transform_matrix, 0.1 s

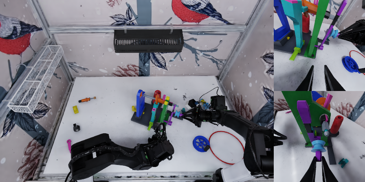R 330 -192 126, 35 78 -51, 91 -42 -2, 15. L 232 -64 100, 82 -37 -43, -27 -92 27, 26. Camera -126 71 876, 65 0 -76, -1 -100 0
right matrix: 0.230 0.907 0.352 0.330 0.460 -0.420 0.782 -0.192 0.857 -0.018 -0.514 0.126; gripper: 0.015
left matrix: 0.498 -0.269 0.824 0.232 0.108 -0.924 -0.367 -0.064 0.860 0.272 -0.431 0.100; gripper: 0.026

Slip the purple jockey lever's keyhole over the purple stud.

right matrix: 0.219 0.911 0.350 0.333 0.452 -0.412 0.791 -0.187 0.865 -0.015 -0.502 0.125; gripper: 0.009
left gripper: 0.025
